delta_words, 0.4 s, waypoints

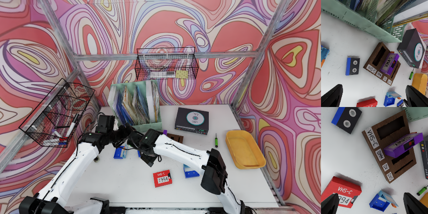R -45 689 343, 11 92 36, 63 -35 70, 89. L -195 637 419, 37 75 55, 74 -60 32, 89. Camera 843, -2 71 70, 100 3 0

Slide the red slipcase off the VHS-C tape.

R right 15 down 66 near 71 tipnear 20 ccw 36 tipright 15 open 1 L right 0 tipaway 0 open 1
